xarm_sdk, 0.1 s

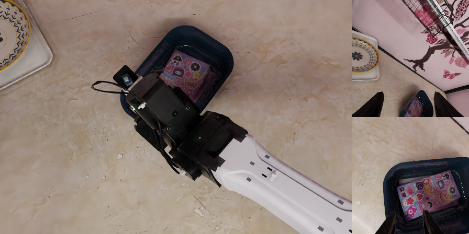R 375 24 117, 54 27 -80, 64 -74 19, 35. L 374 287 309, 96 -13 -26, 8 -73 68, 68. Camera 158 -3 761, 29 -1 -96, -6 -100 0
right.set_servo_cartesian([375.4, 23.5, 117.1, 166.9, -34.9, 48.3])
right.set_gripper_position(336)
left.set_servo_cartesian([374.2, 287.1, 309.4, 110.7, -43.4, 67.5])
left.set_gripper_position(656)

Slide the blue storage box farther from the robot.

right.set_servo_cartesian([357.9, 55.0, 102.9, 168.3, -25.9, 54.6])
right.set_gripper_position(314)
left.set_servo_cartesian([368.1, 285.4, 320.8, 109.6, -40.0, 68.3])
left.set_gripper_position(653)
